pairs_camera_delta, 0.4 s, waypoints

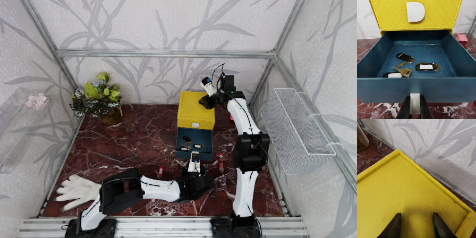R 135 -102 940, -50 -6 86, 77 -49 42, 45. L 71 198 853, 6 -58 81, 100 7 -2, 12. Camera 898, 1 -63 -78

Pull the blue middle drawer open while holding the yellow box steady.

R: position x=+2 y=+9 z=+8 rotation rx=-2.0 ry=+0.6 rz=+0.0 grip=+1 | L: position x=-4 y=+10 z=-18 rotation rx=-0.3 ry=+0.8 rz=+1.0 grip=-12
